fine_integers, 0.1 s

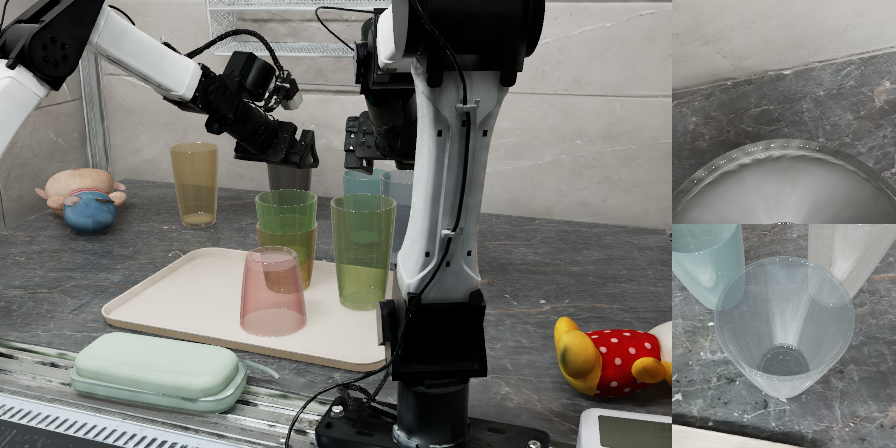R 371 -186 175, 76 8 -65, 12 -99 2, 91. L 591 70 119, 80 -20 -56, -24 -97 0, 91. Camera -551 -403 403, 90 31 -31, 32 -95 0
37066,-18610,17488,-28193,-1769,-13001,9137,59057,7017,11894,26631,-3205,14052,9130

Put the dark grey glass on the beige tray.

37710,-18332,17298,-27786,-1969,-13131,9220,59055,6990,11893,26631,-3205,14052,9218
